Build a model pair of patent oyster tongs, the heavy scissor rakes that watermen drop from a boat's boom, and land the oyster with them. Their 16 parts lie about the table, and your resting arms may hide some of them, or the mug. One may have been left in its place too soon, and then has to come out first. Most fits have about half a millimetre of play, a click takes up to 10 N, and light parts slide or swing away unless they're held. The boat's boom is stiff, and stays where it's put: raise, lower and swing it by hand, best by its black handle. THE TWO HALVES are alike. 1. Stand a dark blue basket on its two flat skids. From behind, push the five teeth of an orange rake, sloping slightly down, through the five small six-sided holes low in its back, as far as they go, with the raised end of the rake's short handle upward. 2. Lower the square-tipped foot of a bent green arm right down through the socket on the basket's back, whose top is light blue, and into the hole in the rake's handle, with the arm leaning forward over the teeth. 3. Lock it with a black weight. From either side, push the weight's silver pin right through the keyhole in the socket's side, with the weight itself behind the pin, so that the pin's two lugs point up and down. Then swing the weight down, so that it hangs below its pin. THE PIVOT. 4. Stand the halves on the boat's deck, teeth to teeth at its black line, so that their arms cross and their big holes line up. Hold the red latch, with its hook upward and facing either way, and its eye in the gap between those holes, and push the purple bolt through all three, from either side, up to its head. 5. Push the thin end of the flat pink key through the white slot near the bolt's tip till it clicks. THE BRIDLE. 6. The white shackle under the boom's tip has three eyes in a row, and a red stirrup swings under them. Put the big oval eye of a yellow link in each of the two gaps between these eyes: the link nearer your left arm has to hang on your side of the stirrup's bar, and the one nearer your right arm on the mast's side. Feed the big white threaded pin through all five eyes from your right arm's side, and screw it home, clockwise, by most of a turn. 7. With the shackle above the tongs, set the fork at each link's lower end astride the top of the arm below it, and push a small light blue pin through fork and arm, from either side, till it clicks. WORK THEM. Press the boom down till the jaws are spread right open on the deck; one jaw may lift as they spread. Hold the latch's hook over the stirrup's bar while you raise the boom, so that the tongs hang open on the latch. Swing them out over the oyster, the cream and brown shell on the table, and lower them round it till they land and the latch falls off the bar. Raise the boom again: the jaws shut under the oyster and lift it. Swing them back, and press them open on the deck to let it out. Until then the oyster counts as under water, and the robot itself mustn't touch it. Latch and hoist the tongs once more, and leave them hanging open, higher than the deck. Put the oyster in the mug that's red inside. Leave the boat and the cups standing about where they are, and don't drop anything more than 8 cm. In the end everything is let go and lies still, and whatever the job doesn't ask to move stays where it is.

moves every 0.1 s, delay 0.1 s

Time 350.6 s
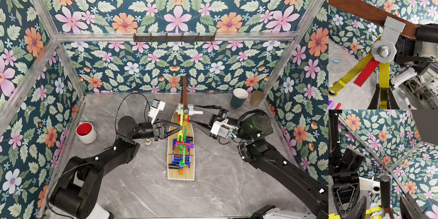C551 R523623347405481523529424559049 L517649350599488503494430429011

R486498511500503499500
R487498510
R491499510
R491499510
R491499509
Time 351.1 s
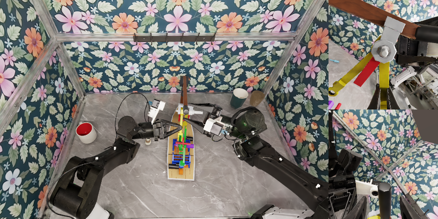C551 R519623349405481525531425559049 L517649350599488503494430429011

R489498509
R489498508
R492499507
R494500507
R496500506
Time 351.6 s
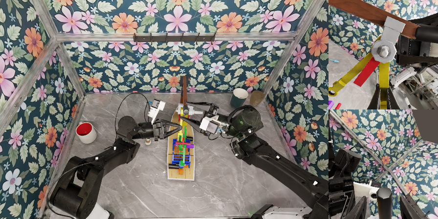C551 R516622350405481525531425559049 L517649350599488503494430429011

R496499506
R496500505
R496499505
R497500504
R498501503
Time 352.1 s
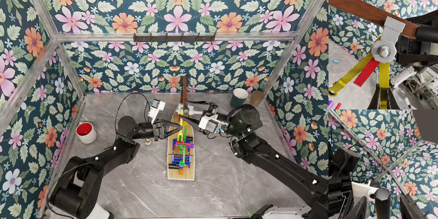C551 R515622351405481526531425558049 L517649350599488503494430429011

hold
hold
hold
hold
hold
R500499500500500500460
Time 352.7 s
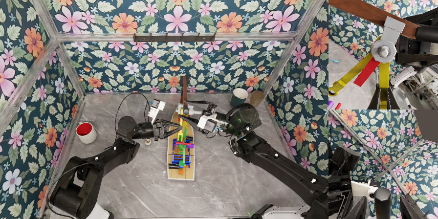C551 R515622351405482526530424558049 L517649350599488503494430429011

R500500500500500500460
R500500500500500500478
R500500500499500500491
R500500500499500500491
R500500500499500500491
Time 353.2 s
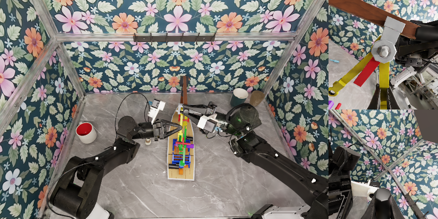C551 R515622351405482526530424557019 L517649350599488503494430429011

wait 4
R500503499501500500490 L501502499
R500507497503499500490 L502504498500499499490
R501513494505499499490 L502509496
R502519490508498499490 L502514495499498499490
R503526486510498499490 L503519493
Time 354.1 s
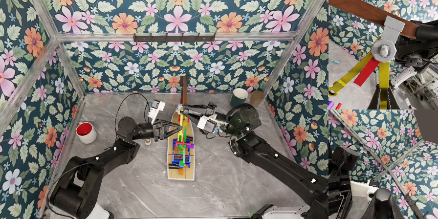C551 R515623351405481525530423556019 L517649350599488504494430429011

R504530484512498498490 L503522493498499500490
R504524487509498498490 L503517495
R504522488509498498490 L503516496498498500490
R504521489508498498490 L503515497
R504523489509498498490 L503516497
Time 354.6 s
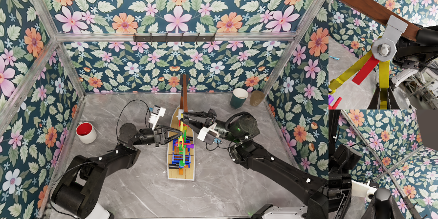C551 R516629347405479522529418549019 L518655347599488504494429430011

R504520490508498498490 L503514498
R504518491507498499490 L503512498
R504518491506498499490 L502512498
R504518491507498499490 L502512498
R504517492506498499490 L502511499499498500490
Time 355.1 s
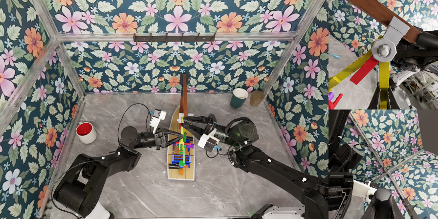C551 R516634345404479520528415544019 L518658346599488505495428431011

R504515493505498499490 L502510499
R504514493505498499490 L502509499
R504512494504498499490 L502508499
R503511494504498499490 L501507500
R503510494503498499490 L501506500
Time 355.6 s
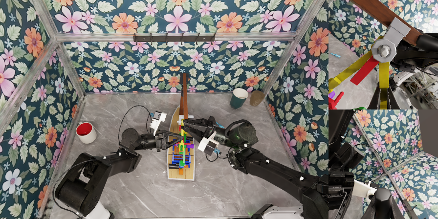C551 R516636344404478519528414542019 L519660346599488506495428431011

R503510494503498499490 L501506500
R503510495503498499490 L501506500
R503510495503498499490 L501506500
R502508495503498499490 L501504500
R502505496 L500502501
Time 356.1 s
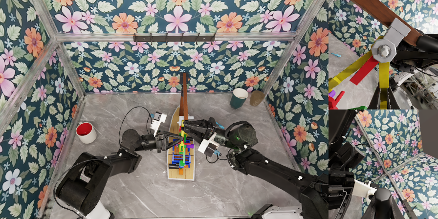C551 R517637344404478518528413540019 L519661346599488506495428431011

R501503497
R500502498
R500501498
R500501498
R500501498
R500501498
R500501498
R500501498
R500501498
R500501498
R500501498
R500501498500500499525
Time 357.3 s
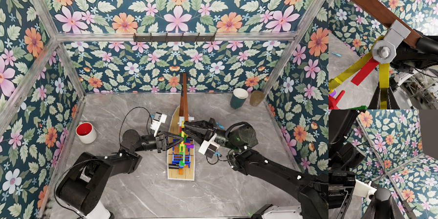C551 R517638344404478518528412539019 L519662346599488506496428431011

R500501498500500499525
R501500499500500499518
R501495501
R501494502
R500494502
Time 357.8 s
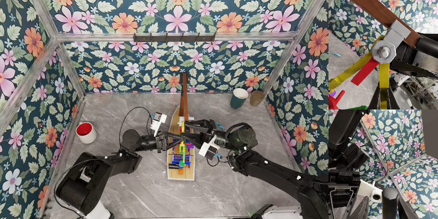C551 R517640342403479516525412540042 L519662346599488506496428431011

R500495502
R500495502
R514498500
R527501497
R534505495
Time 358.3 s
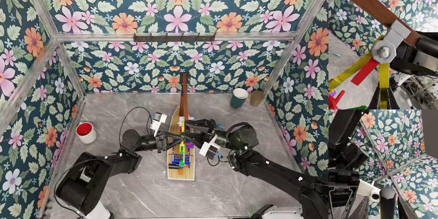C551 R519639343404479517526412539042 L519662346599488506496428431011

R531510491
R524514494496498500500
R521517499493499499500
R523523507489503498500
R527527513485506497500
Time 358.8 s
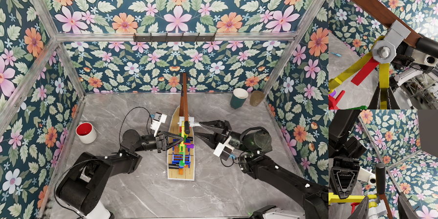C551 R531641344405480522528412539042 L519662346599488506496428431011

R526529515484506497500
R526532517481507497500
R526536518479507497500
R525536517480507497500
R526537517479507498500
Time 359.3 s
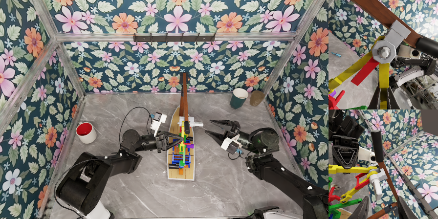C551 R542649352408487536531418548042 L519662346599488506496428431011

R527538516479508498500
R526538515479507499500
R526540515479508499500
R527541515478508499500
R525541514479507499500
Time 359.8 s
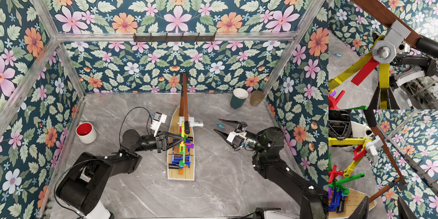C551 R554657359414497550536427558042 L519662346599488506496428431011

R527544514478508499500
R528543514478508500500
R525539513481508500500
R526538513481508500496
R527536514481509500500
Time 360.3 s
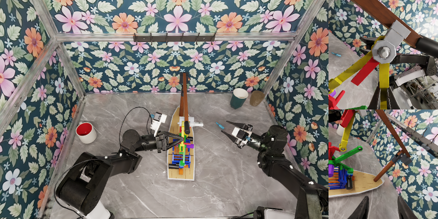C551 R565670366421511561544441568042 L519662346599488506496428431011

R527532513483509500500
R528534513482510500500
R529537512481510501500
R526534511483509501500
R527536510482510501500
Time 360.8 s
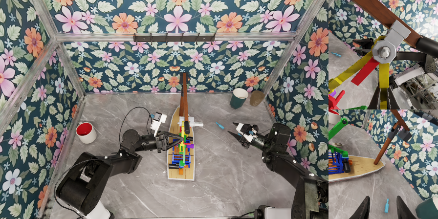C551 R576680371430524567554455571039 L519662346599488506496428431011

R528537510481510501500
R525533508483509501500
R527536508482510502500
R527538506481511502500
R524534505483509502500
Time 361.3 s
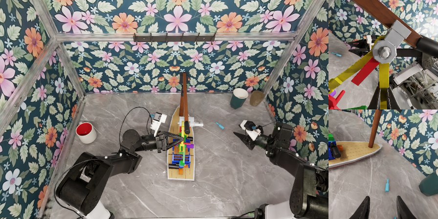C551 R587690376439537570563469571039 L519662346599488506496428431011

R525535505482510503500
R527537504481511503500
R523533503484510503500
R522534501483510504500
R519533500483510505500
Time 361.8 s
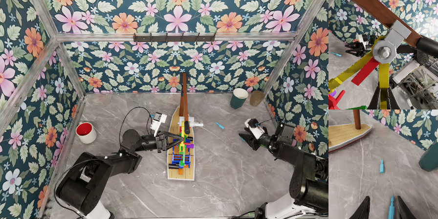C551 R597701379449550570573483566039 L519662346599488506496428431011

R520531502483510505500
R514526500487507505500
R511523498488506505500
R509521497489506505500
R509521498489506505500
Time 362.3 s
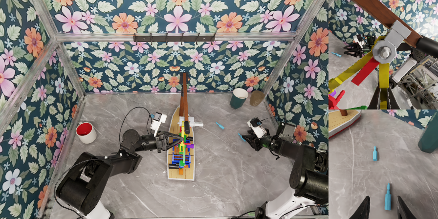C551 R604708380454558567579493561039 L519662346599488506496428431011

R508520498490505505500
R507519497491505505500
R506518497492504505500
R505517497492504505500
R505517498492504505500
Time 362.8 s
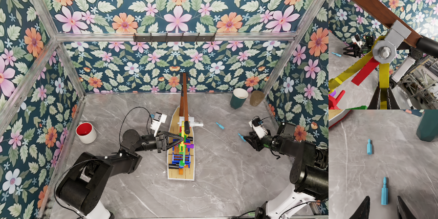C551 R607712380457563565582499557039 L519662346599488506496428431011

R504515498493503505500
R502513497494503504500
R500511496495502504500
R499511496496501504500
R499510497497501504500
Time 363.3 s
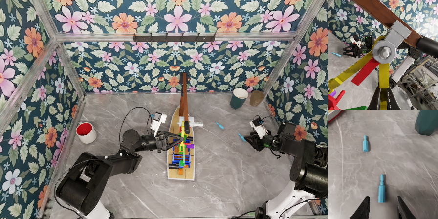C551 R609714380458565563584501554039 L519662346599488506496428431011

R499510497497501504500
R498508497497501503500
R498505498
R498502499
R498501499
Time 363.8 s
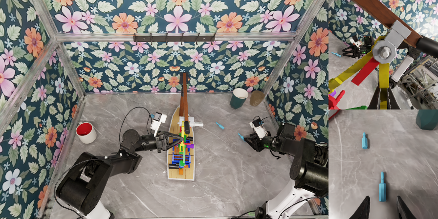C551 R609716380457566562585505553039 L519662346599488506496428431011

R498501499
R498500499
R498500499
R498500499
hold
hold
R498501499
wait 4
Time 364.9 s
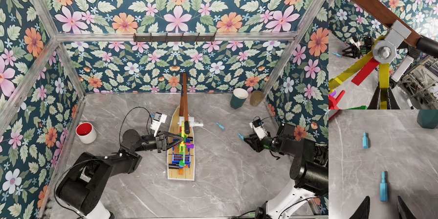C551 R608716379457566562585506553039 L519662346599488506496428431011

R498505503502499499500
R497510506503499497500
R497513507504500497500
R497512508504500496500
R498506509504500496500
R500504510503500496500
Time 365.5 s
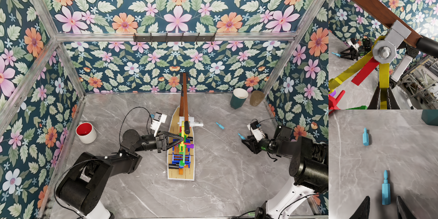C551 R607720380456565563584504554039 L519662346599488506496428431011

R501505509502501496500
R501508508501501496500
R501509508501502496500
R501507507501502497500
R502504505500502497500
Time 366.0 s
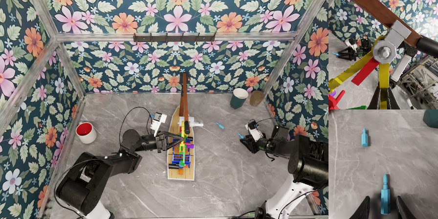C551 R606722382457564564584502555039 L519662346599488506496428431011

R503502504500502497500
R503502504500502497500
R503501504500501497500
R503502503500501497500
R502501503
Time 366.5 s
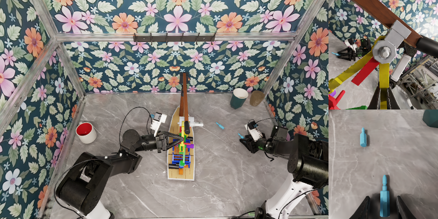C551 R606723382457564564584501554039 L519662346599488506496428431011

R502501503
R502500502
R502499502
R501499502
R501499502
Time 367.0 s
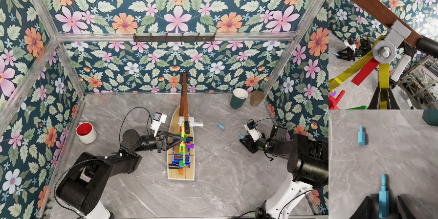C551 R606724383459565564584500554039 L519662346599488506496428431011

R501499502
R501499501
hold
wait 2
R500499500500500500466
R500499500500500500466
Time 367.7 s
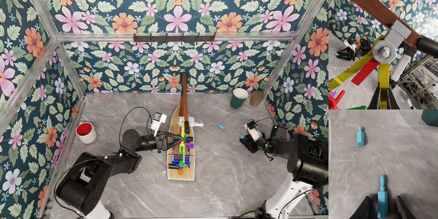C551 R606724383459565564584500554031 L519662346599488506496428431011

R500499500500500500484
R500499500500500500494
R500499500500500500494
R500499500500500500494
hold
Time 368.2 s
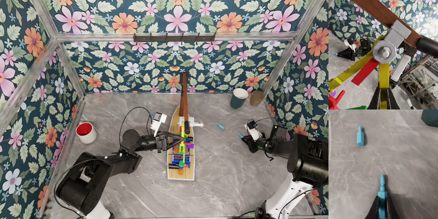C551 R607723383459565564584500554012 L519662346599488506496428431011

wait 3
R500487500 L500501500503501500490
R500475500 L500502501506501500490
R499470499 L500503502509501500490
R498467499 L501504502511502501490
R487472495502496498490 L500503501510502501490
R477478490502492497490 L500503500507502500490
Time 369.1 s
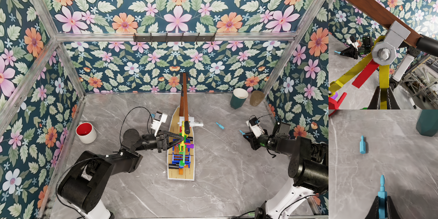C551 R607717384459564565584499554012 L519662346599488506495430428011

R466478486504488496490 L500502499505501500490
R462477483505486494490 L500502499504501500490
R460478479505485494490 L499502499504501500490
R470485482503488495490 L499502499503501500490
R471487481503489495490
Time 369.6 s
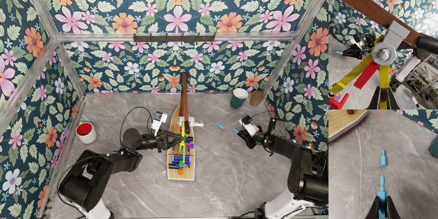C551 R594706380453563562575490566012 L519662347599488505495434425011

R469488479503488495490
R463485476504486495490
R470486480504489496490
R472486479504489496490
R471488477504489495490
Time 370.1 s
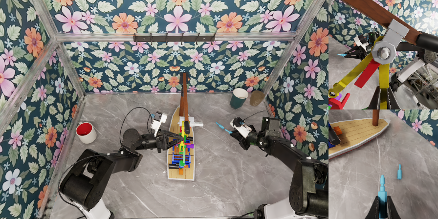C551 R582699375447561559563482576012 L519662347599488504495435424011

R466487474504487495490
R473489478504489496490
R474489478504489496490
R473490476504489496490
R467487472505487495490
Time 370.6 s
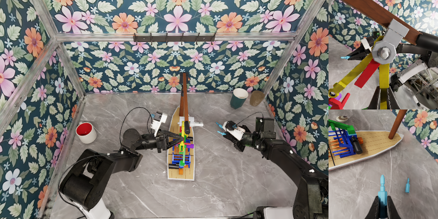C551 R571692369442560555551474582012 L519662347599488504495435424011

R475489477504490496490
R476490477504490496490
R476491476504490496490
R470487472506487495490
R477488477506490496490
